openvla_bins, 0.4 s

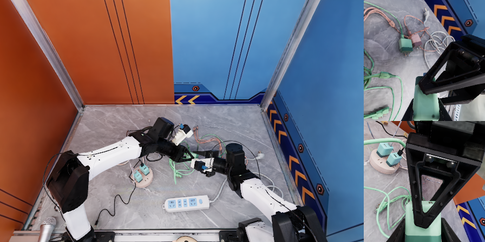R 55 155 804, -82 -15 55, 16 -99 -3, 43. L 32 151 800, 79 40 46, 45 12 -88, 25. Camera 875, 0 -65 -76

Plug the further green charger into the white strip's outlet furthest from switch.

130 128 127 128 128 128 155 127 129 128 130 128 130 38
